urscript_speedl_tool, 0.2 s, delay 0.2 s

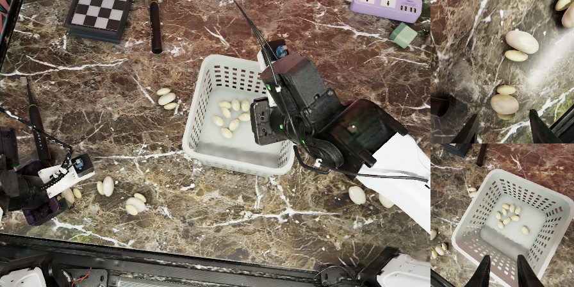R 77 668 290, -31 81 49, 94 18 30, 29. L -310 825 183, 18 97 19, 48 8 -87, 54. Camera 883, -1 94 33, 100 1 0

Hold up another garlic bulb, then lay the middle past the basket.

speedl(in_tool([0.000, 0.000, 0.000, 0.00, 0.00, 0.00]), a=5) # right
rq_move(180) # right
speedl(in_tool([-0.003, -0.003, 0.030, -0.01, 0.04, 0.01]), a=5) # left
rq_move(113) # left
